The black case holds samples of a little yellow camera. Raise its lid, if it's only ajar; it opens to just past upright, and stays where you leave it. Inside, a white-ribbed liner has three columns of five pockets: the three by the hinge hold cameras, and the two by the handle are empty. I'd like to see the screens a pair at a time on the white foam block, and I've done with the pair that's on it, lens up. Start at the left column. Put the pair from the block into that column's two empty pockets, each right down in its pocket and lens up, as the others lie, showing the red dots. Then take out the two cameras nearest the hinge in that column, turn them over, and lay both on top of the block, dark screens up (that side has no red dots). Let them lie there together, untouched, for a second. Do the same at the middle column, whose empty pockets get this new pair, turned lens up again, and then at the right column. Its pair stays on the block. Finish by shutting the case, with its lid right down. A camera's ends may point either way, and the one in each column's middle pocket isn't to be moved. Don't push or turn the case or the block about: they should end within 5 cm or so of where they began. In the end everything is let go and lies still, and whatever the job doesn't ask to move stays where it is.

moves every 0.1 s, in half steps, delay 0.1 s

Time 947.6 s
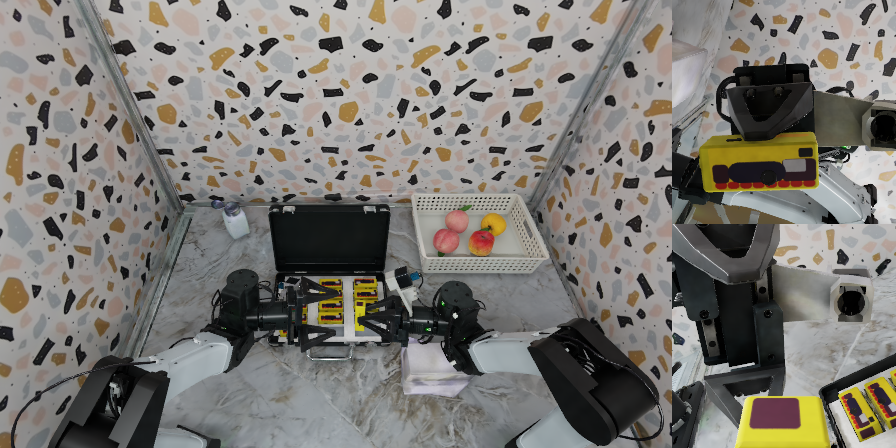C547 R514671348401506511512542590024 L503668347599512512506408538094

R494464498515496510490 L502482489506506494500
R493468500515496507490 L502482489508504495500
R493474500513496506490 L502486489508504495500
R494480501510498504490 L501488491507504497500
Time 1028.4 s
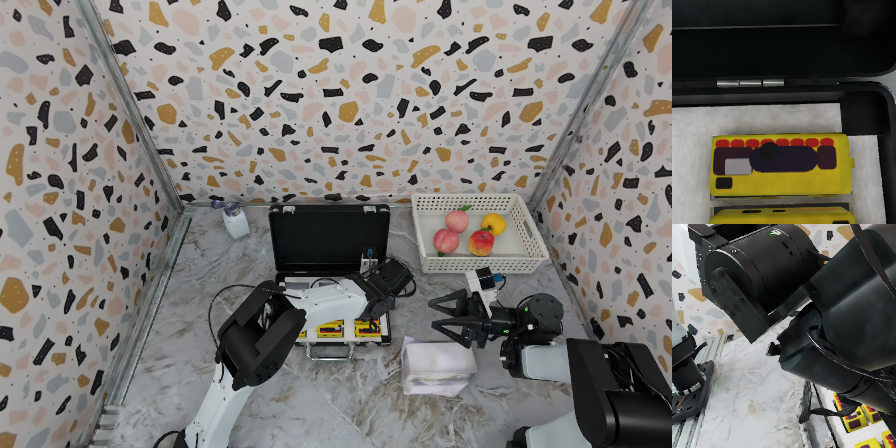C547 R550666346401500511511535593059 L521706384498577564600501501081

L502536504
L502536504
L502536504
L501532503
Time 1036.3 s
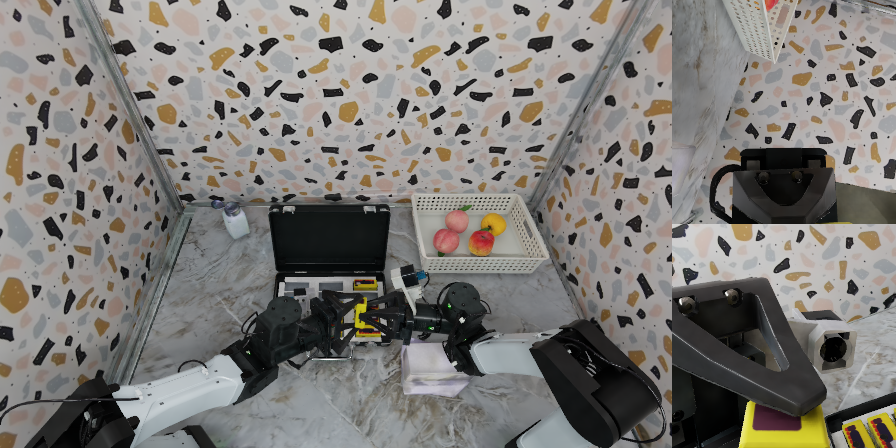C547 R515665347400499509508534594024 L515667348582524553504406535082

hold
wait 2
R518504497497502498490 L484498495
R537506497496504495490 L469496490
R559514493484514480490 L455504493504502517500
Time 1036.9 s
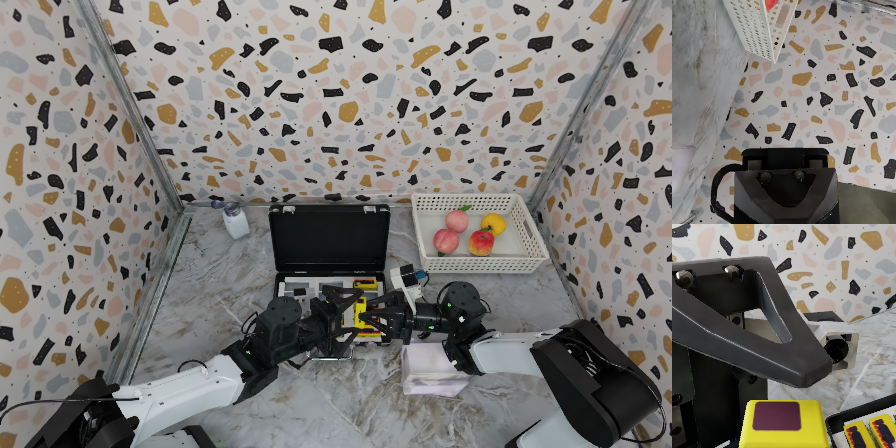C547 R515665347400499509508534594024 L515667348582523553504406535094

R579520488475524465490 L445514501506504532500
R584528483466530450490 L468538520508508555500
R586552484451536438490 L493552533510512570500
R585578492441540429490 L514560545512514579488
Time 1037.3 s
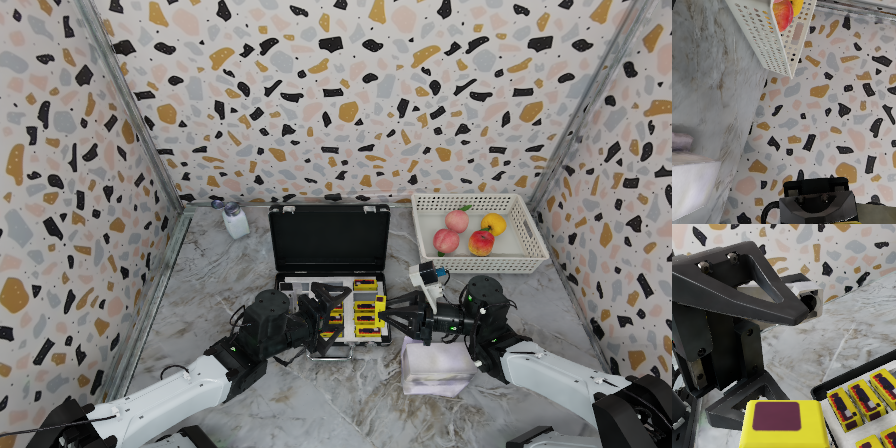C547 R525662346402512519522538590024 L508667350578533554518407531094

R591590491434544425490 L517572548513512584488
R597588481433546422490 L514576549515510588492
R602582474436546422490 L511572550517510589500
R604576471439544424490 L508568555519510590500
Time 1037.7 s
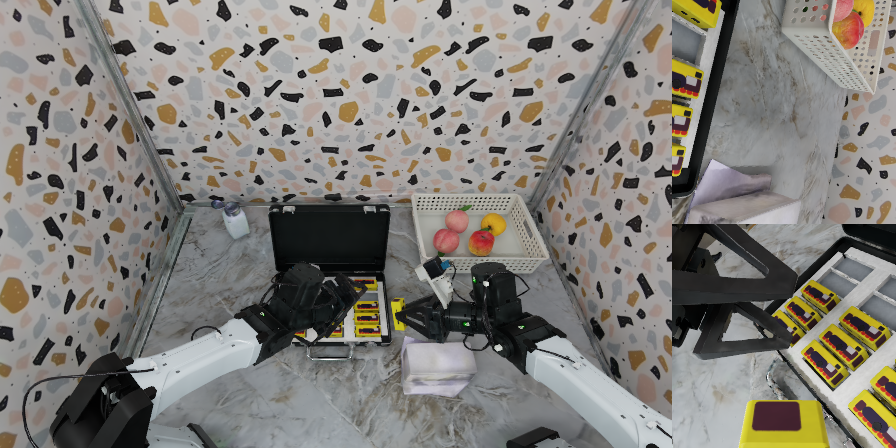C547 R536668347417547530553548570024 L514675359565556552553418522083

R605568469441544425490 L504568557518508592500
R606566470441544425490 L501568558518506592500
R607562469443544426490 L497568557518506592500
R605556469446542428490 L491566556517506589500
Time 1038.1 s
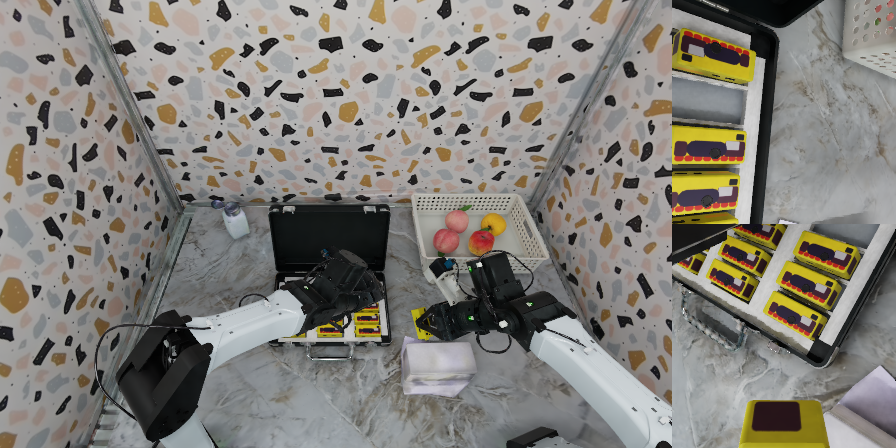C547 R549675346445579528580541543024 L520684369542573554582444511082

R600552466448542432490 L488564556516504586500
R590546467454538438490 L485562554515504578500
R584542468458534443490 L483560553513502572500
R572540472467528451490 L477554547510502559500
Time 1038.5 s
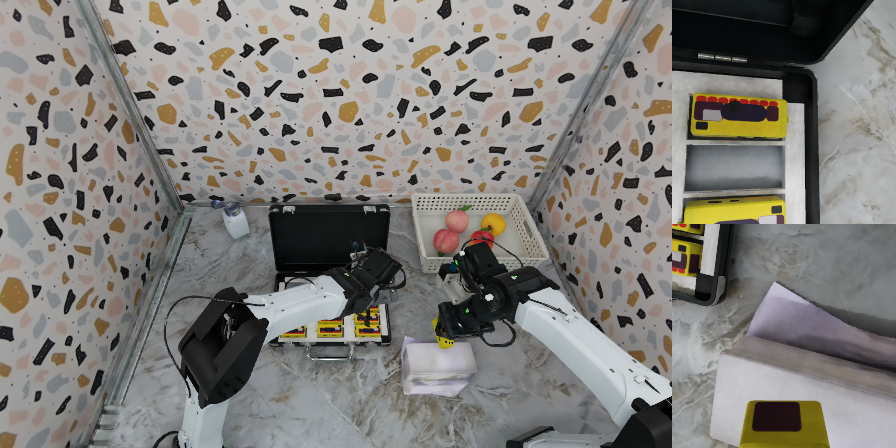C547 R560683344476596514596521519024 L524693378517579559597476504082

R563538476472524458490 L478548543509500549500
R549534479480518468490 L475538532506500535500
R537530483486512477490 L479530525503498525500
R526518486491508485490 L480520516503498518500
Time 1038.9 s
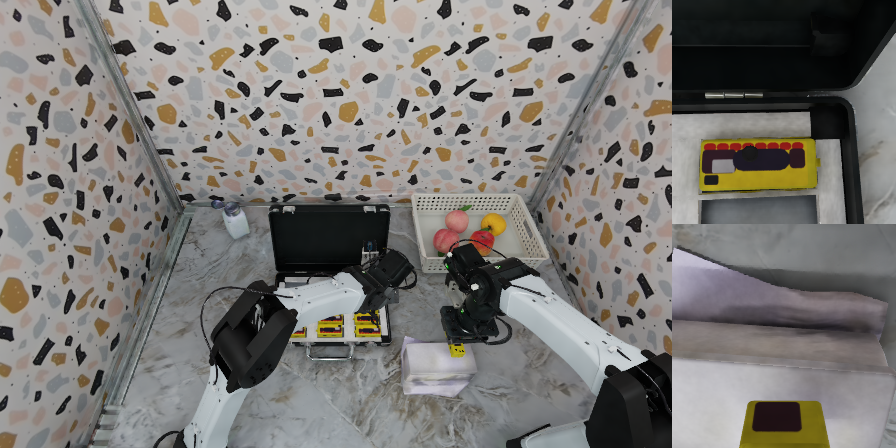C547 R567689342494600502600506506024 L524700384504578562600495501082

R521512485493504489490 L485510509501498513500
R518510483494502491490 L482508505501496510500
R516510482494502491490 L485508505501496510500
R516510482493502493490 L485508505501496510500
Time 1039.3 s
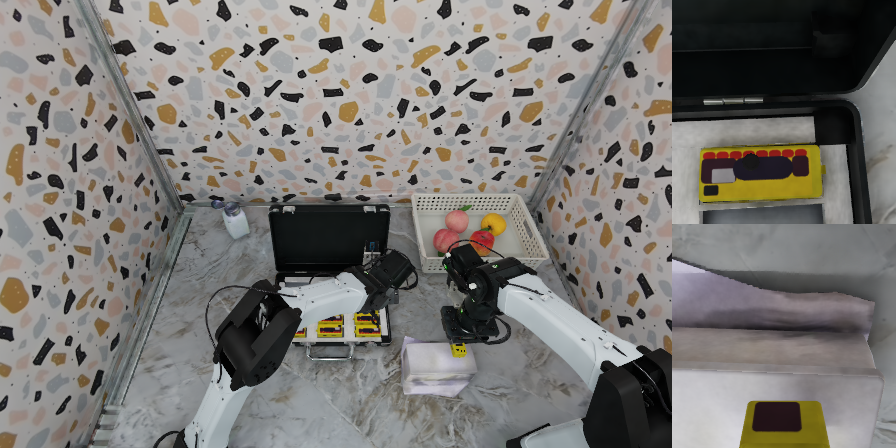C547 R568690343496600502600504505024 L524701385502578563600498499082

R516510482493502493490 L485508505500496507500
R512508484494500494490 L485508502500496507500
R509504489496500495490 L487508501498496506500
R505502492 L490506501
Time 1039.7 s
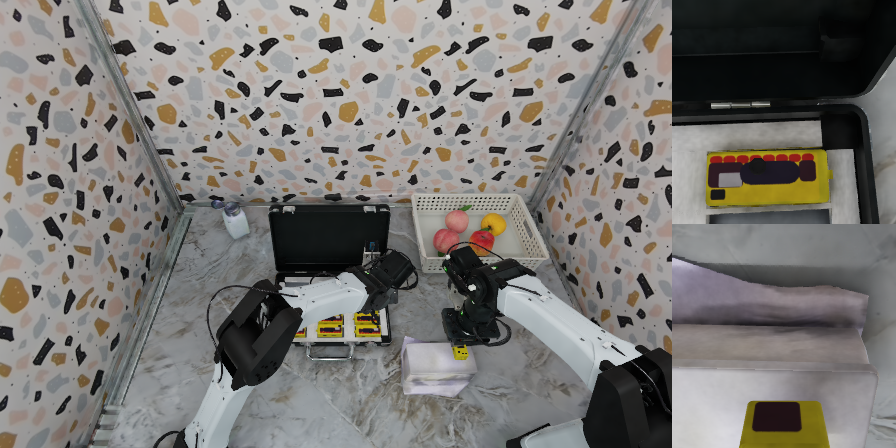C547 R569691342499600501600501504024 L523702386500577563600500500082

R503500495 L494504501
hold
hold
hold
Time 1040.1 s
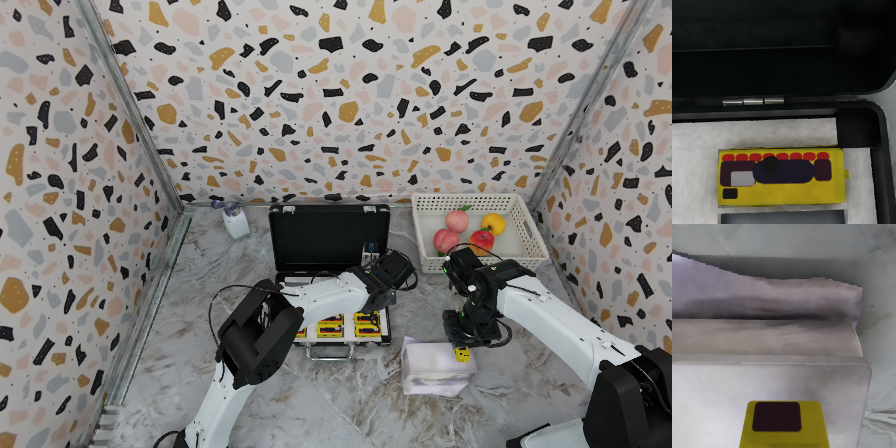C547 R570691341500600500600500504024 L522703386497578563600503501082

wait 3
R498514499 L500508514
R497530498 L500518526501502498500
R496534500 L501530536
R493530507 L503540537
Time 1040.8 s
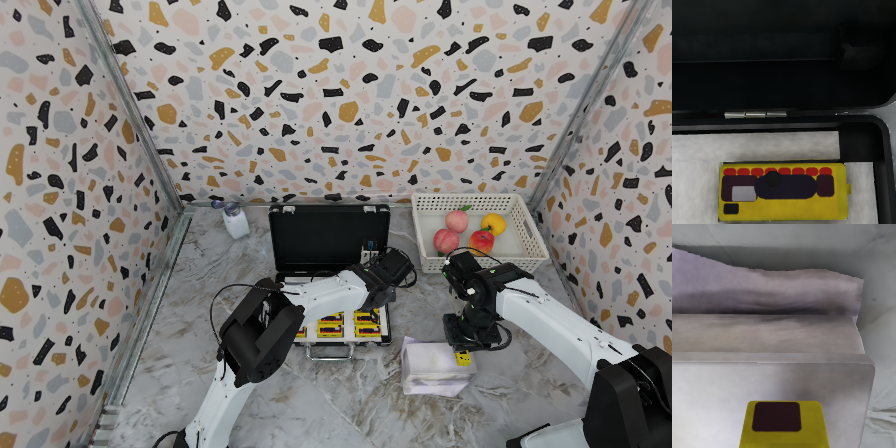C547 R571694339501600497600499504024 L521703388497577563600502502082

R491520514507500504490 L510534530499506497500
R490516515505500503490 L515526521500508496500
R491510514 L518514513500508496500
R493506512 L520508510500508496500
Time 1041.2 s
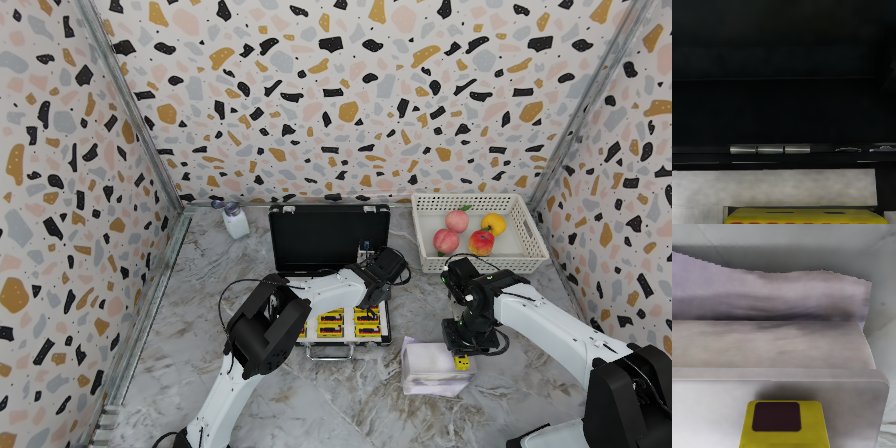C547 R571697339500600498600500503024 L519709392495578563600504503082

R494508510 L517506506500506496500
R495508508 L515506502500506496500
R494506506 L512506500499506497500
R496504502 L512506500499506497500
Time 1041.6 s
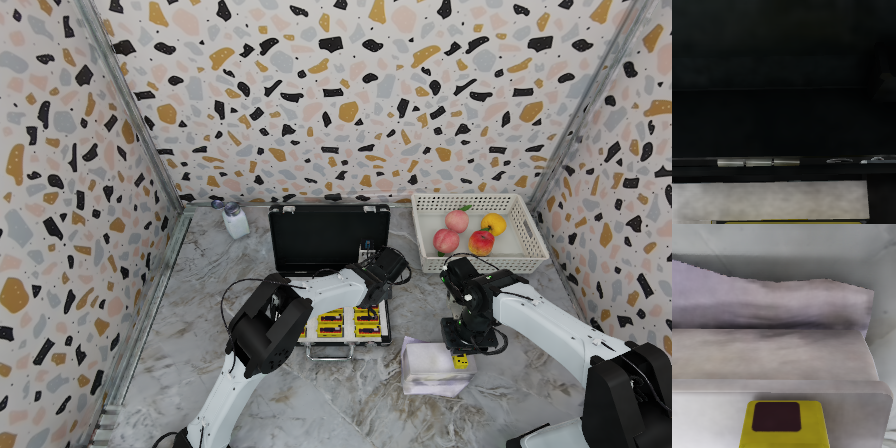C547 R570698340500600499600500503024 L520710394496577563600503503082

R496504502502500501524 L510506499499506497500
R496504502502498501524 L510508499499506497500
R497490501502498501517 L508508498
R500474500 L504510498
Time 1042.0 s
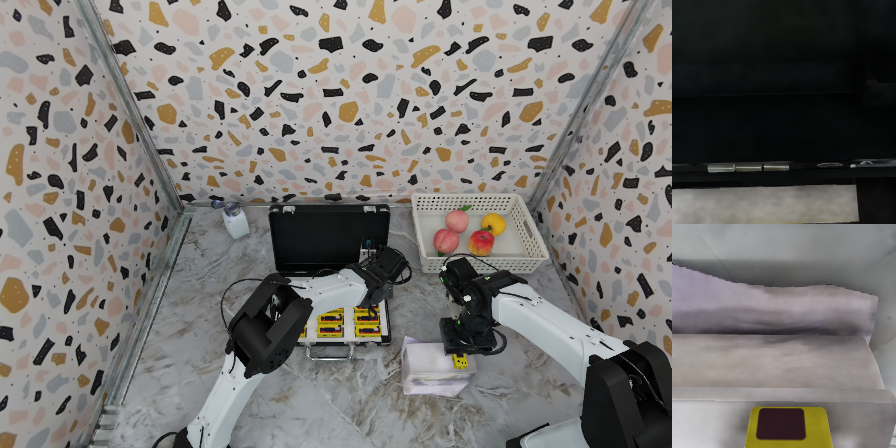C547 R570698340500600500600500504047 L521709394498577564600502501082

R496446500502498504500 L500510496497502501465
R491418504506494509500 L498510496496500502465
R476414504518484523500 L496508495496500502481
R465420499529476537500 L496508495499500502489
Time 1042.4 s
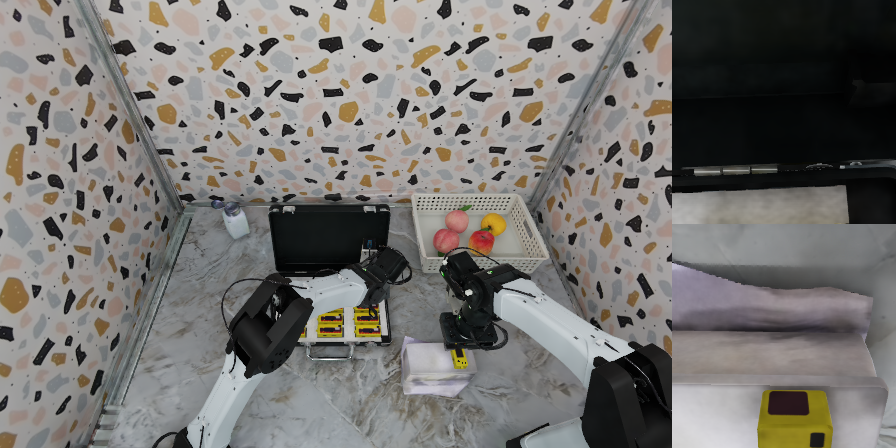C547 R569693342498600502600502504047 L522710394499577564600501500060

R457436494532468546512 L496490495499500502489
R450452497534464550512 L495474497499500502489
R447464505535462553507 L495456492
R441466510538462555500 L495438492
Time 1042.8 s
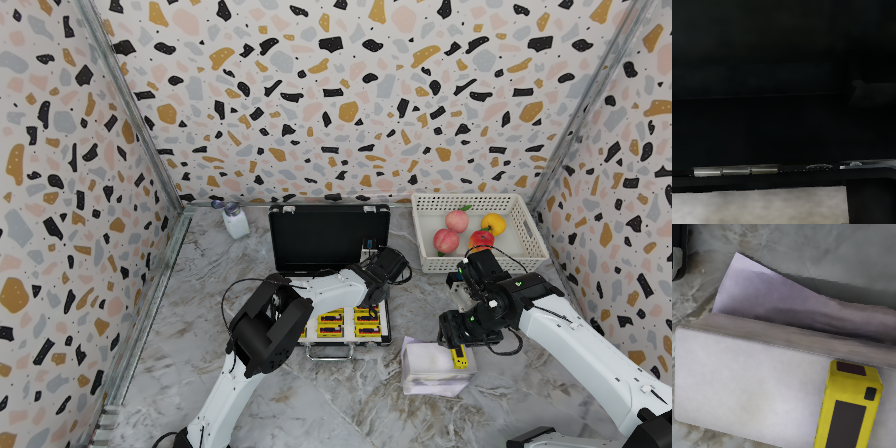C547 R563684340477596515596520519059 L522710394499577564600501500060

R437460517542460557500 L497412456497498493490
R433456519546460558500 L499388423497496482490
R432452521550460560500 L493372399493494455490
R433450519551458561500 L495366388489490431490
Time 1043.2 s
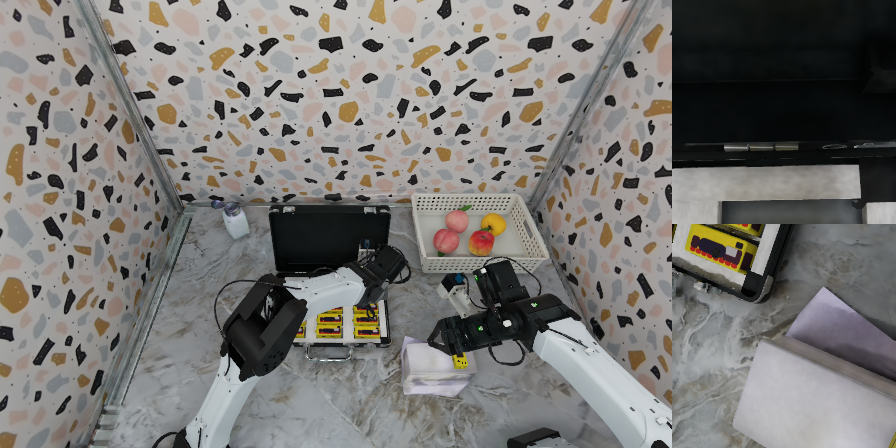C547 R556683340451584523584539537059 L520705388499580560600500501060

R433444519551458561500 L501376408489486413490
R432438521554458560500 L508390427488484403490
R433436519556460561500 L512404439487482397490
R435432516557460562500 L515404443486482394490
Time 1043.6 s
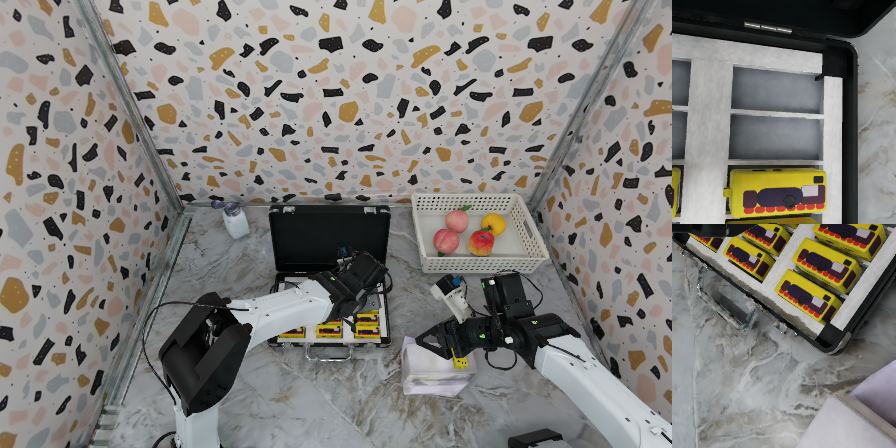C547 R548681342428564525565550557059 L516693371523581553594468508060

R440428516557462562500 L520396446488484393490
R442424517559462561500 L524384447490486392490
R445428515553464558500 L525380449491486390490
R450430511551468554500 L522378450492486393490
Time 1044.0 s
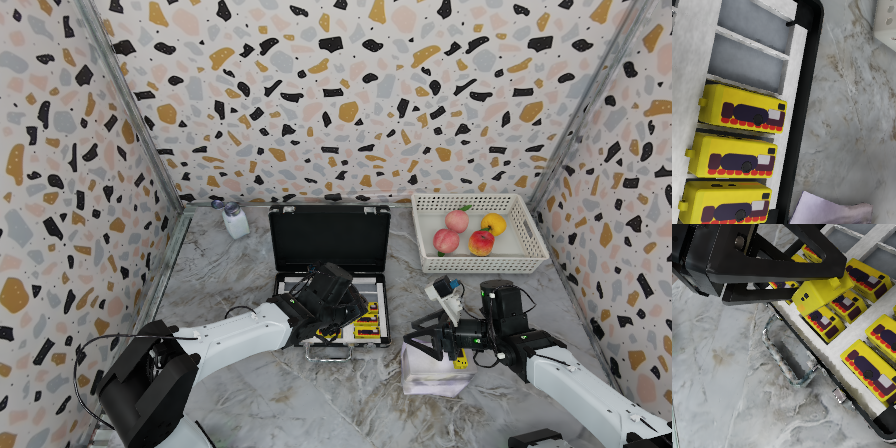C547 R540678343410538522541552575059 L514688360551571549571433522060

R454430509548470547500 L521382456493488399490
R455428504548472544500 L519382462496488405490
R460430503545476538500 L517386470499490416490
R465436499541480533500 L513390475500492425490
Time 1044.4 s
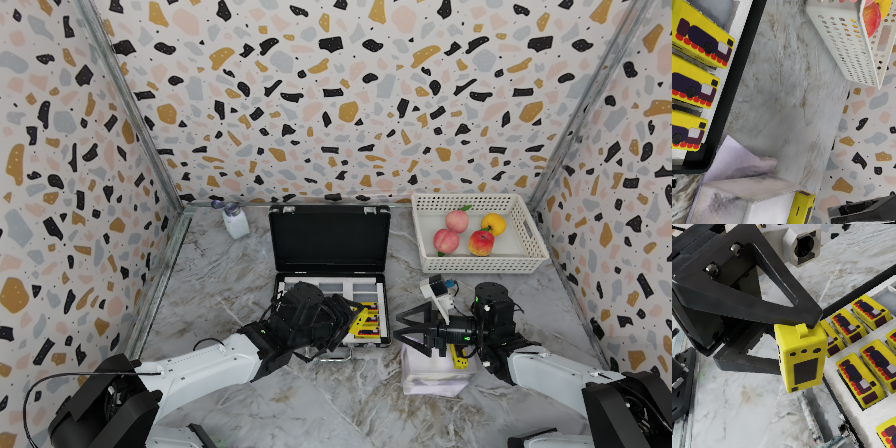C547 R533676345402516515521548585059 L513681352571551549538414534060

R473440497535486527500 L513398480503494436490
R476448497529490521500 L512406481505496444490
R486458496522494514500 L512416489507498459490
R493466496518496509500 L510424495510500469490
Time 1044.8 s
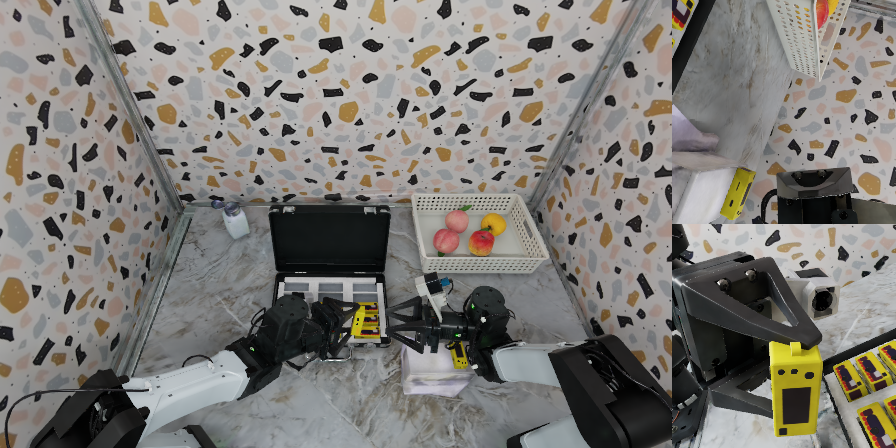C547 R528672345401504509510541591059 L513676349578536552516409539060

R500474500513500506500 L512430496511502476490
R500480500511500505500 L510438495510502480490
R500482500510500504500 L509442494511502483490
R500484500510500504500 L509444494511502483490
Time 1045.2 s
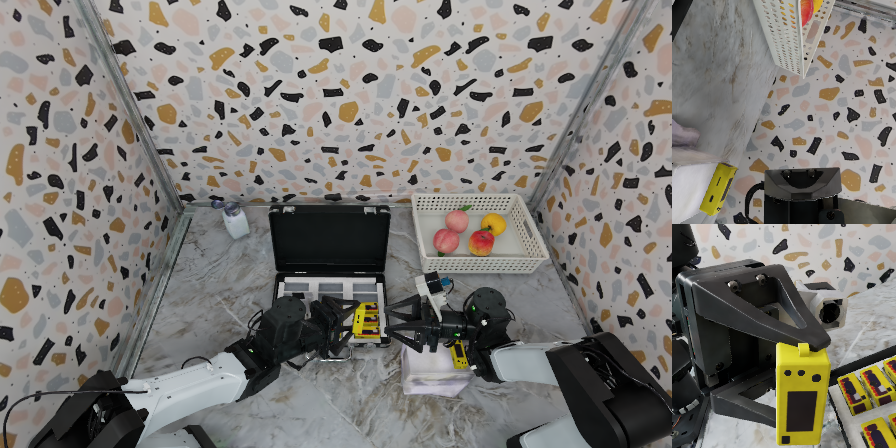C547 R528670345400502509509538592059 L514674349579532552511409540060

R500486500508500503500 L507450497511502486490
R500490500 L504466500506502490490
R500492500 L502484501503502495490
R500494500 L502492501
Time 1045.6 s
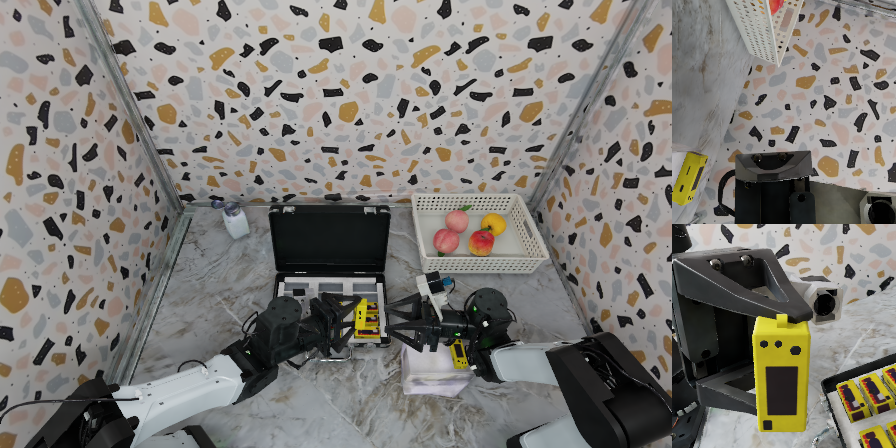C547 R528669345400501509508535593059 L515668348581525553505407536060

R500496500 L502494501
R500496500
hold
hold
hold
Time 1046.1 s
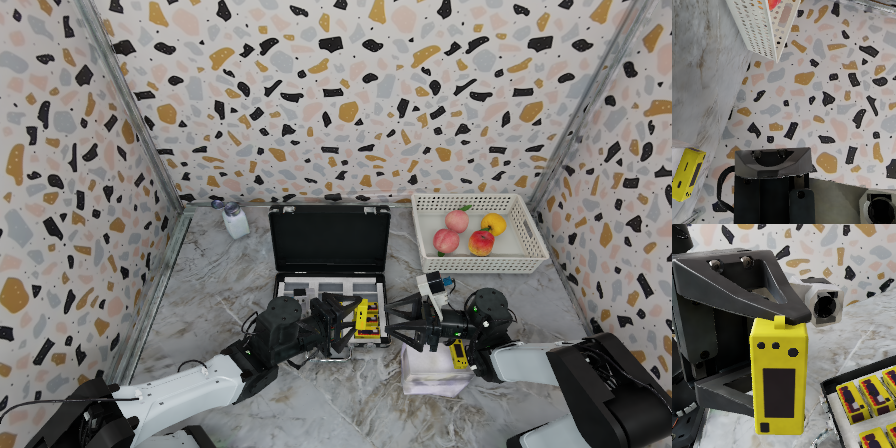C547 R528668345400500509508535593059 L515667348582524552505407535060

hold
hold
hold
hold
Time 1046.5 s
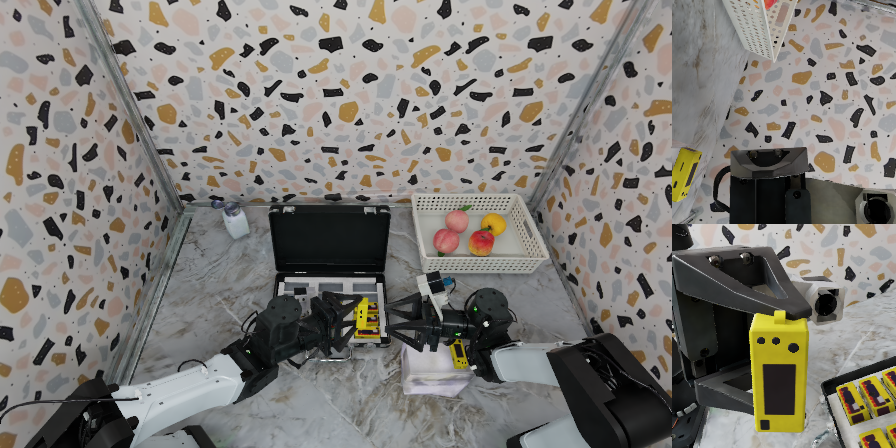C547 R528668345400500509508535593059 L515667348582524552505406535060

hold
R482492503
R465484504500500504500
R448482507
R445484515500506504500
R457494523498510503500
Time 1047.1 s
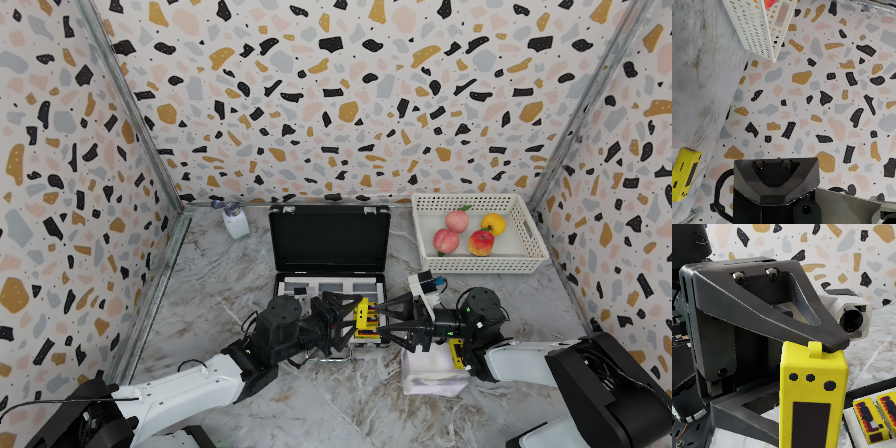C547 R522665343400498504504533594059 L515667348582524552505406535060

R468502525496510502500
R481506523496510500500
R484506521497508501500
R489506517497508501500
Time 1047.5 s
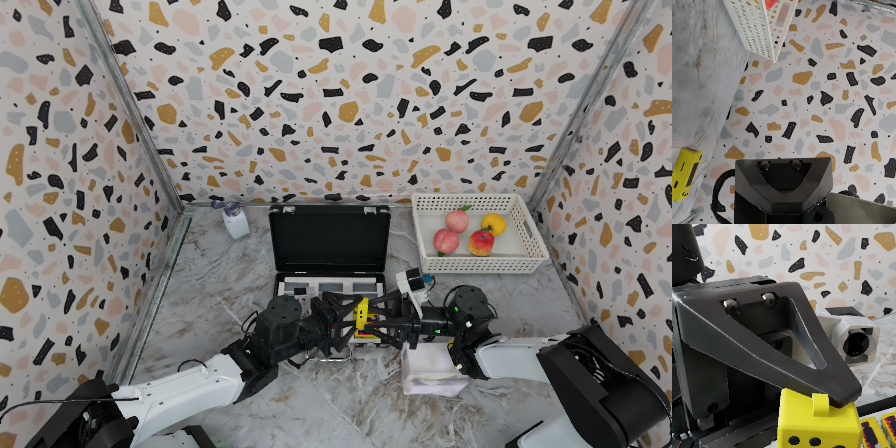C547 R517664344400497506505533594059 L515667348582524552505407535060

R492510516496506500500
R496510514496506500500
R496508514
R495508511
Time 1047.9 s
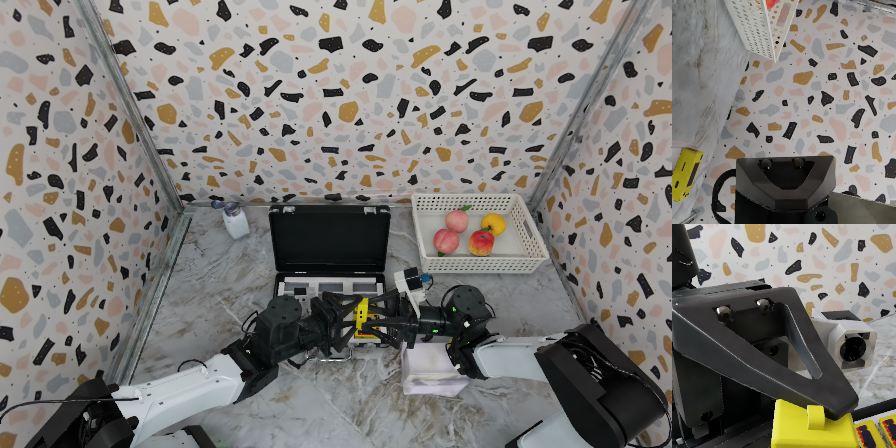C547 R516664344400497507506533594059 L515667348582524552505407535060

R495508511
R496506510498504499460
R497502508500502500460
R500500504500502500474
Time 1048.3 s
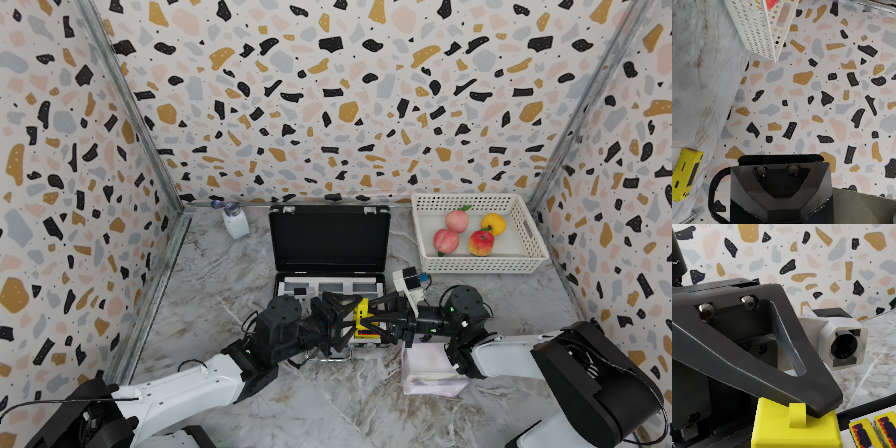C547 R515665346400498509508535593033 L515667348582524552505407535060

R499498497500498500490
R499498497500498500491
R499498497501498498491
hold
hold
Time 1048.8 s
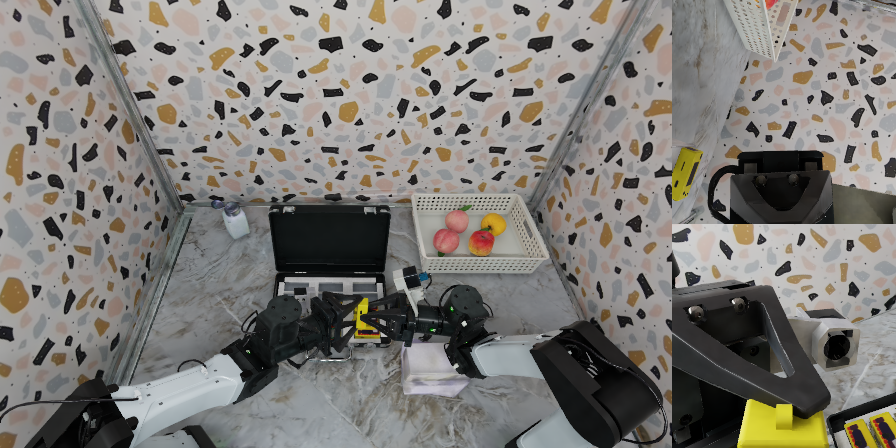C547 R515665346401498510508535593024 L515667348582524552505407535060

L500502500500498500536
L500502500500498500536
L500502500500500500525
hold
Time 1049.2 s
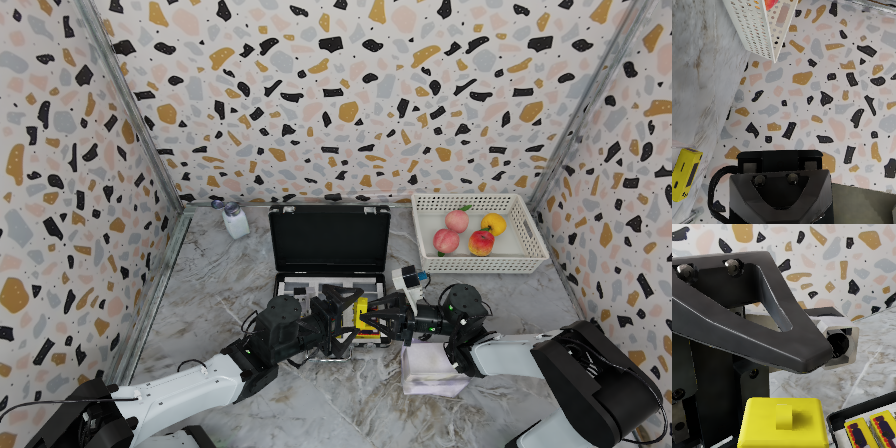C547 R515665347400499510509536593024 L515667348582524552505407535094

R501496498
R501496498
R514498497 L480500494
R528500497 L460496489
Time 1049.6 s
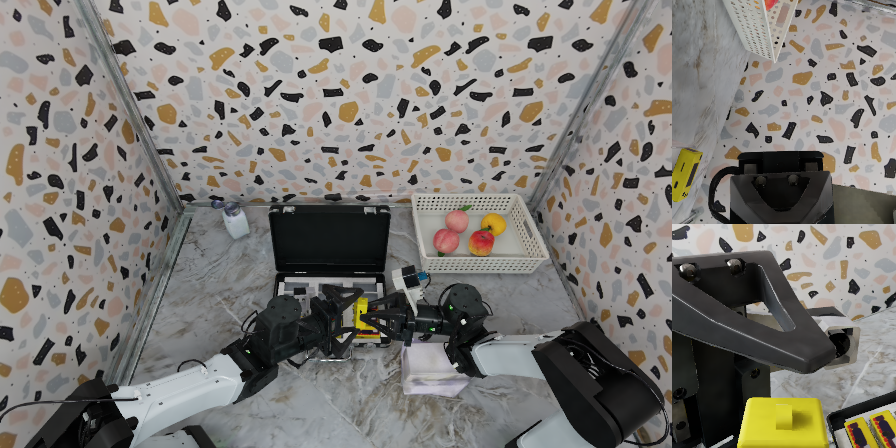C547 R515665346400498509508535593024 L515667348582524552505406535094

R542508493491508487490 L426494493515512510500
R554522494478518474490 L399506502528524523500
R554536489466526460490 L399522514541538536500
R554558494454532449490 L415534510548554547500
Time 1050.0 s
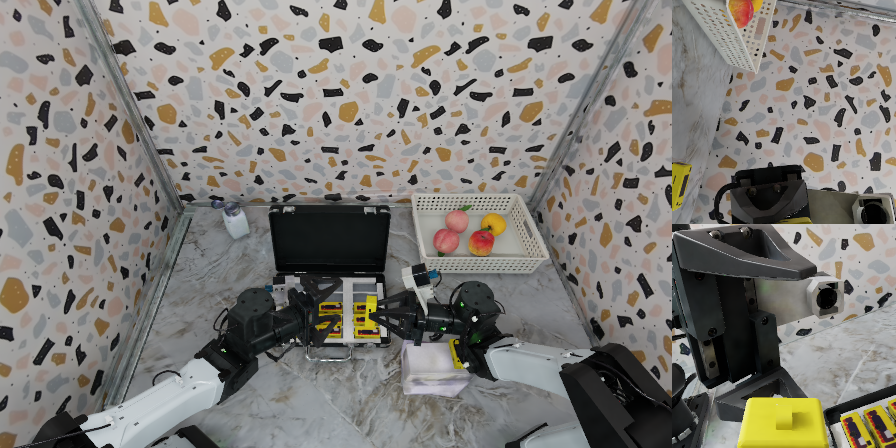C547 R520661345401502513512534593024 L502661353581519555507403523094

R551582502443536440490 L435534506555566551500
R552590507439540435490 L444520510562572549500
R556590505439542433490 L447514509565574546500
R559588497440542434490 L445516505566574545500
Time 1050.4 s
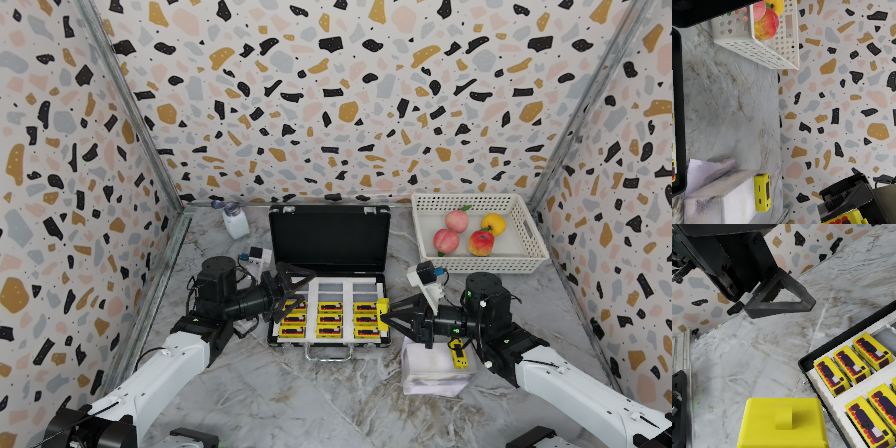C547 R527663345407527525535544583024 L487663361586527544533406493094

R560584491443542433490 L443518504565572543500
R562578485445540434490 L438522504563570542500
R563570486447540434490 L431524508565570543500
R567566488446542435490 L424524516566570545500
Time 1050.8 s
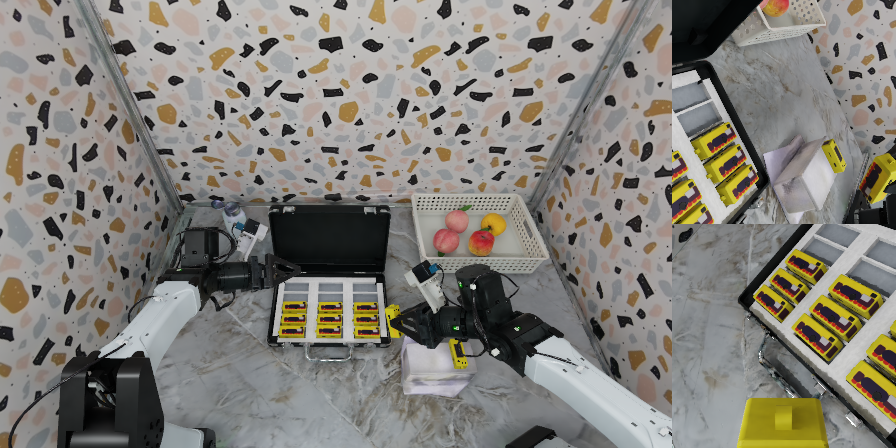C547 R533670344424558531562547564024 L477663369588535531546424454094

R568568486445544434490 L417522523569572544500
R570568483446544435490 L414520531575574543500
R568564482449544435490 L413524544578572542500
R569558480451542436490 L414528554579572540500
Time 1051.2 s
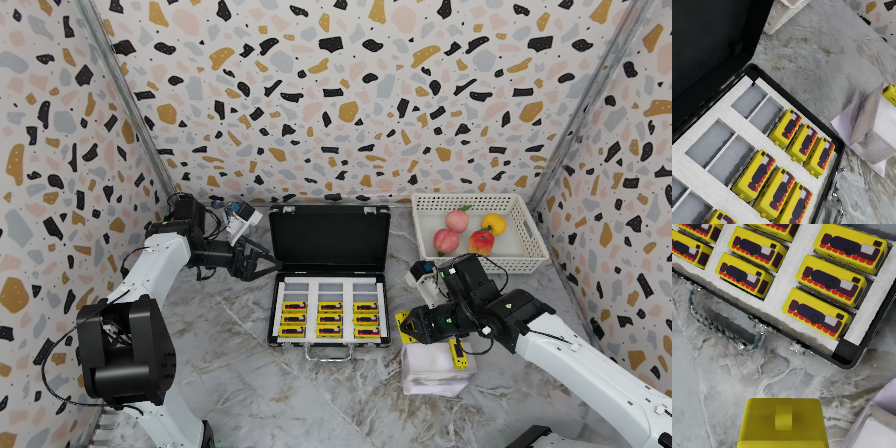C547 R540676343453585525585536539024 L464664382586546522542461418094

R567554481455540441490 L432534573572562524500
R567552481457538444490 L454538584560550507500
R561550479463534450490 L491540577535532482500
R555546480466532453490 L517532575515516465500
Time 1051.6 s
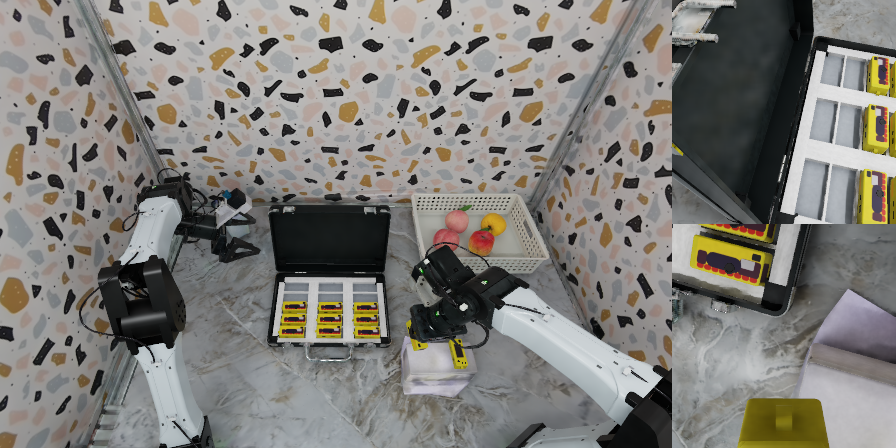C547 R547682342478597513596519519024 L454669402584550521521504402094

R547546482471526460490 L529518559500506455500
R540544485475522465490 L531506555495502452500
R535542486482518472490 L528498542492500457500
R526538488486514477490 L527496532489500462500
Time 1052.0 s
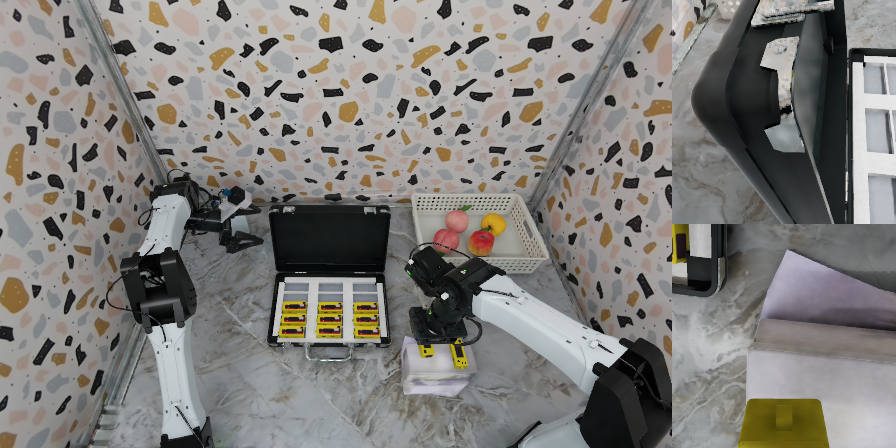C547 R550687341491600504599508509024 L455673412590537522520509402094

R521528490491510485490 L519498512484498469500
R518524490490508486490 L513498501483498475500
R518522490491506487490 L509502494481500481500
R518522490491504487490 L507504488480500483500
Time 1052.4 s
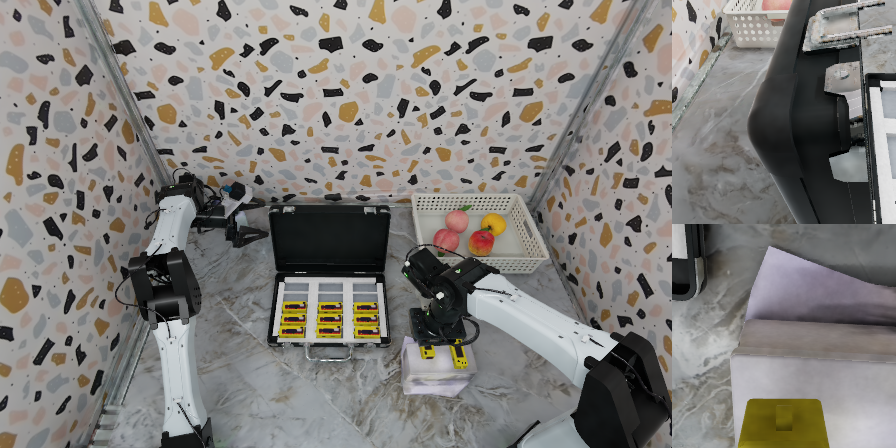C547 R551688341494600503600505506024 L457672416593530523521510403094

R518520490491504487490 L507504488479500484500
R518520490491504487490 L509508486479500484500
R516518489492504490490 L507510488480500487500
R514514490494502491490 L505512489483500489500
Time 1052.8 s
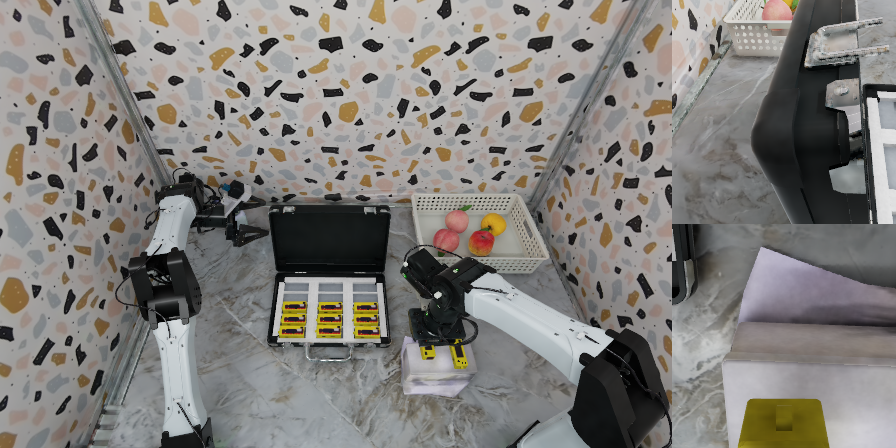C547 R552690341497600502600503505024 L458671416594527522521506402094

R511508490496502495490 L503510492490500494500
R506504494 L502506497495500497500
R502502497
hold
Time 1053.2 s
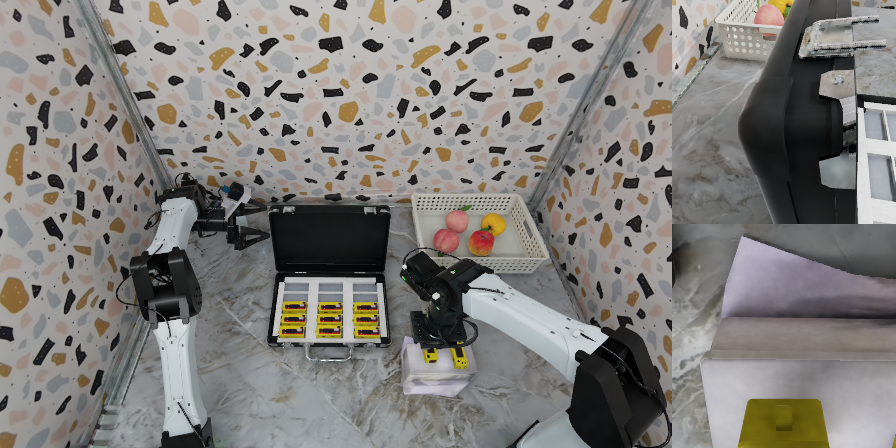C547 R553691340500600500600500504024 L458673414595524520521499402094

hold
hold
R500516500
R502532501
R501538503
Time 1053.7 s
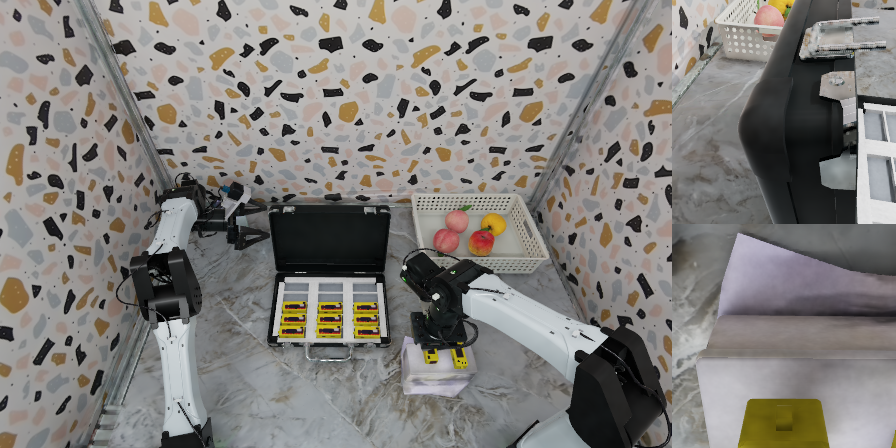C547 R554692339500600499600500504024 L458673414595524520521499402094

R495532508
R491520514504500505490
R490512515506500506490
R491508514506500506490
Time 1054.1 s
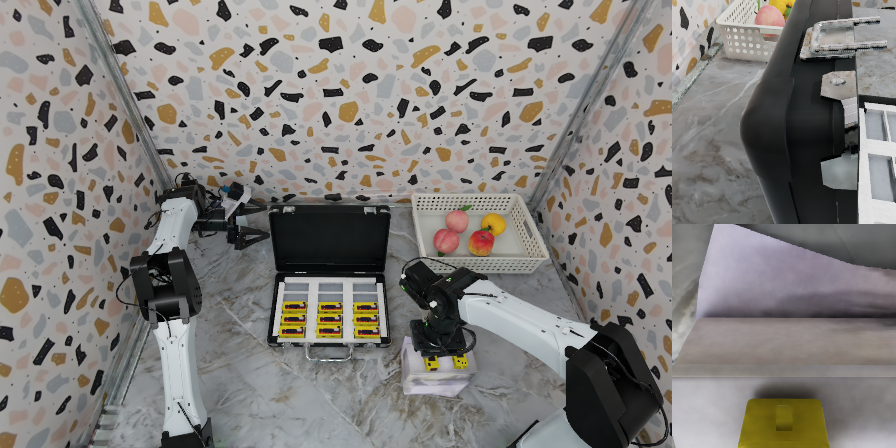C547 R554697338501600498600499504024 L458673415595524520521499402094

R492506509504498505490
R492504509
R493504507
R493504507
R493504507
R493504507503500502524
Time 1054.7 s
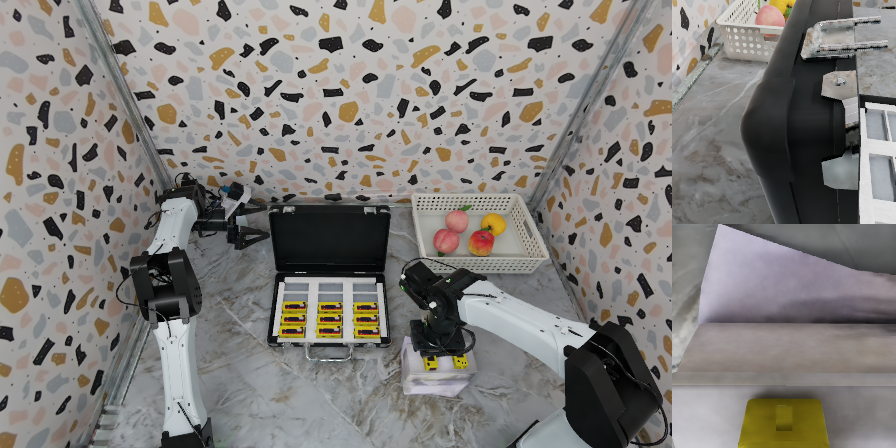C547 R554698338501600498600499504024 L458673415595524521521499402094

R494504506503500502524
R496504507503500502517
R498500503
hold
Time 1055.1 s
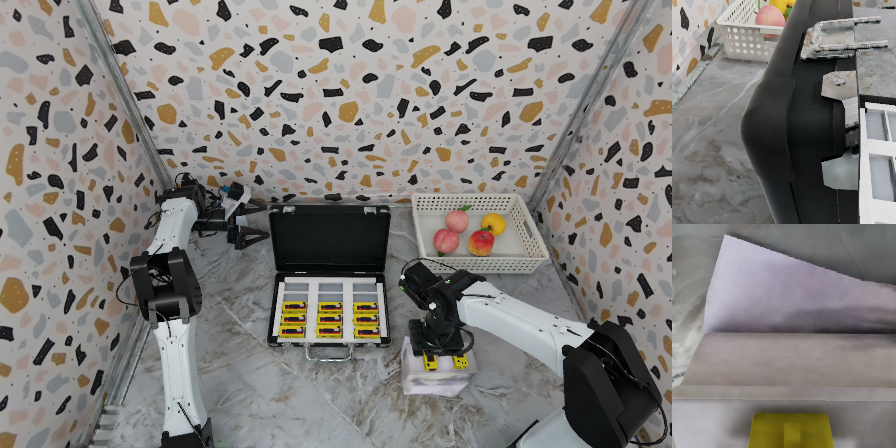C547 R553699340500600500600500504047 L458673415595524521521499402094

hold
R501478498
R501458498
R482434498502482501500
R464414501503466502500
